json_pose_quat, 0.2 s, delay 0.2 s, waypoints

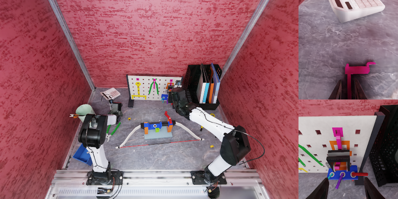R 464 -122 251, 91 -3 -41, -3 -100 0, 56. L 453 327 25, 66 30 -69, 41 -91 -1, 23. Camera -111 64 879, 63 -2 -77, -1 -100 2
{"right": {"position": [0.464, -0.122, 0.251], "rotation": [0.009, 0.839, -0.012, 0.544], "gripper": 0.056}, "left": {"position": [0.453, 0.327, 0.025], "rotation": [0.087, -0.898, -0.191, -0.386], "gripper": 0.023}}

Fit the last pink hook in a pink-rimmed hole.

{"right": {"position": [0.429, -0.177, 0.213], "rotation": [0.006, 0.891, -0.056, 0.450], "gripper": 0.049}, "left": {"position": [0.459, 0.328, 0.020], "rotation": [0.083, -0.899, -0.190, -0.387]}}
